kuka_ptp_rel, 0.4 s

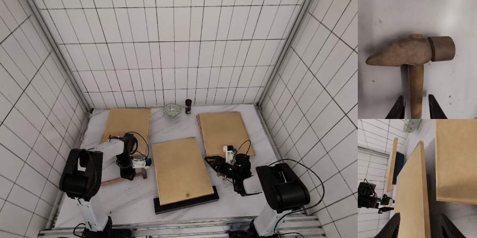R joints 10 100 21 55 -40 55, 333 -141 72, 58 74 -33, 7 -45 -89, 55. L joints -9 106 62 -54 3 64, 273 252 18, -14 -4 -99, -94 -29 15, 31. Camera -113 1 919, 65 1 -76, 2 -100 0

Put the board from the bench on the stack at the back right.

R: GRIP(55.6)
L: PTP_REL {A1 0.42, A2 -2.29, A3 5.82, A4 -8.15, A5 -0.10, A6 0.54}
L: GRIP(31.7)
